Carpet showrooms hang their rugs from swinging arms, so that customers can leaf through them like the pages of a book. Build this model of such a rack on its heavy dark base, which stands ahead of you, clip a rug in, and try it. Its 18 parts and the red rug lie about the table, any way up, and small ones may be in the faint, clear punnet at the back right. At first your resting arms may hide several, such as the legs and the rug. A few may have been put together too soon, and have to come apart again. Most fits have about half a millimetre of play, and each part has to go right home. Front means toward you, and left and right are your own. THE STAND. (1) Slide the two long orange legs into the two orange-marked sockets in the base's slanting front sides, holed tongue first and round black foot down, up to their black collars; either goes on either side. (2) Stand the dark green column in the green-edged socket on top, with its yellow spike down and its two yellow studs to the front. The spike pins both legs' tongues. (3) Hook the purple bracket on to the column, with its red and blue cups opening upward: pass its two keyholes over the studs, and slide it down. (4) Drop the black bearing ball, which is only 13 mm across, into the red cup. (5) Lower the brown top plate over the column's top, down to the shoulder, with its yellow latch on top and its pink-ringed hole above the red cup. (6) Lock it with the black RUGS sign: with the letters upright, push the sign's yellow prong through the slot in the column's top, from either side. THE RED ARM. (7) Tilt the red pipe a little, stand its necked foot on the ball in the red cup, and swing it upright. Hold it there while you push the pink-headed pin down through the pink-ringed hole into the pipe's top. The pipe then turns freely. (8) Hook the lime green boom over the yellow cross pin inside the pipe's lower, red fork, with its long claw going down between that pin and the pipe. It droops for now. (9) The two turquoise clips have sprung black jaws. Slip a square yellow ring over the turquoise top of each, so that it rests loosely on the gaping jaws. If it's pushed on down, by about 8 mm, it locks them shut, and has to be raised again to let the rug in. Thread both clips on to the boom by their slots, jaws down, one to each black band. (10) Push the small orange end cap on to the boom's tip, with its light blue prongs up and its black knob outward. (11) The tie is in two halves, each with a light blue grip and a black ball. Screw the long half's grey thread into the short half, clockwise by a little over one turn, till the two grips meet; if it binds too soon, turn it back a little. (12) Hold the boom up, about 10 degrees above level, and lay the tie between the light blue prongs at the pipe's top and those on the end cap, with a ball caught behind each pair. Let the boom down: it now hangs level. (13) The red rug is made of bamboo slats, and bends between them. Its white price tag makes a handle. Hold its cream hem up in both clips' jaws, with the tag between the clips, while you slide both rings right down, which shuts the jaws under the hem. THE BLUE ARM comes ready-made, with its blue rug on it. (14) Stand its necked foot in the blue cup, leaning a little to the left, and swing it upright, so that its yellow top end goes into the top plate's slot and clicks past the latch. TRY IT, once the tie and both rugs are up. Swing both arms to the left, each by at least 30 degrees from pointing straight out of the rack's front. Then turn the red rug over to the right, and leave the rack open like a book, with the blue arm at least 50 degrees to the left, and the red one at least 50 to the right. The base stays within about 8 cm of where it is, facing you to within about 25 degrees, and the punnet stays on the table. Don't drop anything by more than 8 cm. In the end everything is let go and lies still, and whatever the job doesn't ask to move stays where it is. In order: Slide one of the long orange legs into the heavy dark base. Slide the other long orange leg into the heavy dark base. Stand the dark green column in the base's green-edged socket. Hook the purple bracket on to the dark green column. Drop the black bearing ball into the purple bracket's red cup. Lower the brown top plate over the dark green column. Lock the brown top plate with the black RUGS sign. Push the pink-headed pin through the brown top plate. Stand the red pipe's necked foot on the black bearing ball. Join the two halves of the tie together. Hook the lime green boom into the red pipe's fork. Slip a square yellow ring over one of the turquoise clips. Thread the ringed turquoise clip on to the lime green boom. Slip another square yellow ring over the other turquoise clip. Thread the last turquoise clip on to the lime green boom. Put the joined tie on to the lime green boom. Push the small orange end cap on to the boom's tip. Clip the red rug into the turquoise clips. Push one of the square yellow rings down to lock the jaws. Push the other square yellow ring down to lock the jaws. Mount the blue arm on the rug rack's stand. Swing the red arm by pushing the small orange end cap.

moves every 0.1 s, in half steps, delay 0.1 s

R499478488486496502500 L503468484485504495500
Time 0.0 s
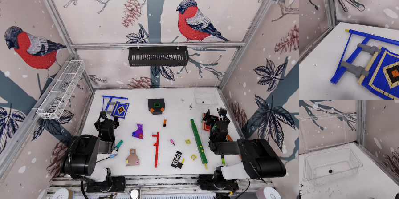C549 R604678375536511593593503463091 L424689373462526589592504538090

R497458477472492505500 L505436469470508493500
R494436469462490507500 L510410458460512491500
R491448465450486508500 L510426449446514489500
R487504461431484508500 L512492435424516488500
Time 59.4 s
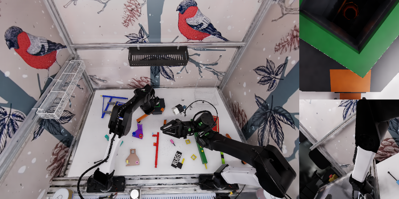C549 R511642324402491482480562576030 L496713398514598515562503422022

R577538500498516475500 L508496512504500495511
R587554497496516470500 L500488500
R582576498488514464500 L498486495
R580586497482514461500 L500486496
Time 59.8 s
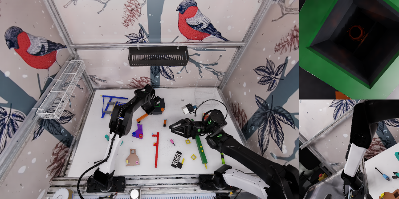C549 R523641326400500493494559580030 L497714400517597518562504422035

R580582492481512463500 L496476494
R583570487486512467500 L494464493
R583564480488510468500 L493454492
R585564472487508470500 L491438491
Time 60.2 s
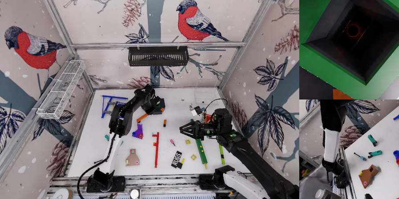C549 R537651329402518506516562577030 L497714400517597517562503422035

R585562468486508472500 L488426488
R583560463486506474500 L486412487
R579554457487506475500 L489418491
R576548458492506474500 L491434496507500499500
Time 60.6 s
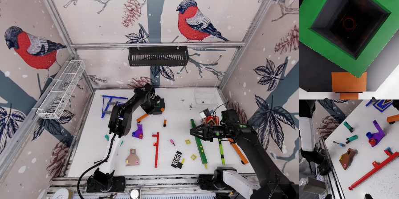C549 R551659331407534516535561571030 L497709398516598515562502422035

R575542459494508475500 L491454496
R546526461494502484500 L492466494
R546524466492502483500 L492472494
R552526473493504481500 L490472493
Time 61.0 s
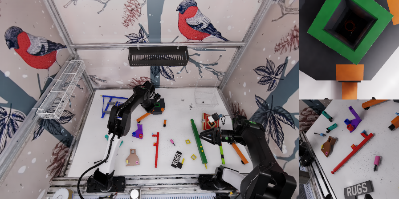C549 R564666329414546522548556567030 L497705398517597517562503422035

R570532481490512478500 L492474494
R573536480491512476505 L493482497
R572536477491512476505 L494494499
R573536480490512478500 L494506499
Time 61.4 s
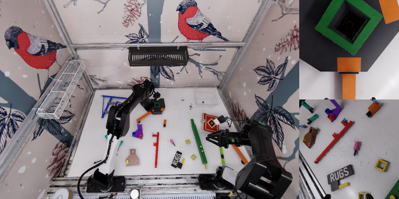C549 R576672329424558529561549562033 L497701398518597518562503422035

R573536480488512477500 L494510499
R572536482488512477500 L496508500
R573538485491514476500 L497506501
R575538490493514477500 L499504502
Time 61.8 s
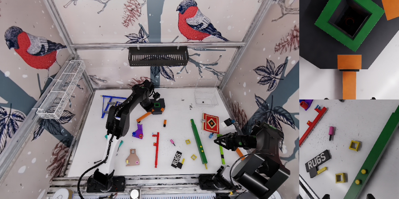C549 R590678328436569534573541554034 L496701397517597518563503422035

R578540493494514475500 L501504503
R579540494495516476500 L501504503
R581538495495516476500 L501504503
R582538498495518476500 L501504503
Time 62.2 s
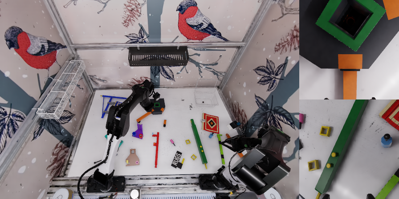C549 R603684328450578538583531547034 L496701397517597518563504422035

R582540498495518476500 L501504503
R584540498496518474500
R584540498495520476500
R576540497495520478500
